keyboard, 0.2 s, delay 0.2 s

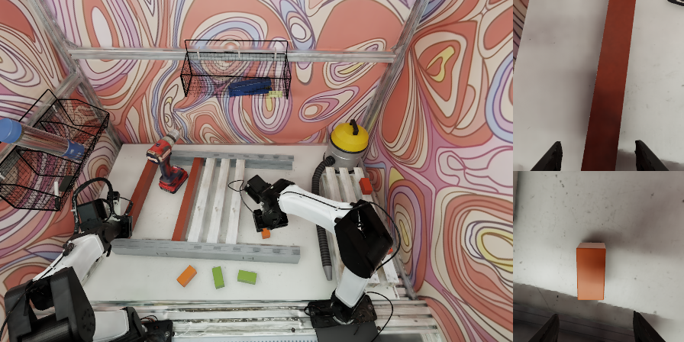R 52 791 403, -4 99 14, 97 0 23, 58. L -462 789 407, -21 77 61, 98 16 14, 57. Camera 872, 1 77 63, 100 -1 0

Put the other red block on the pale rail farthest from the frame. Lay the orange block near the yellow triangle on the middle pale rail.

R> a1 L> d1
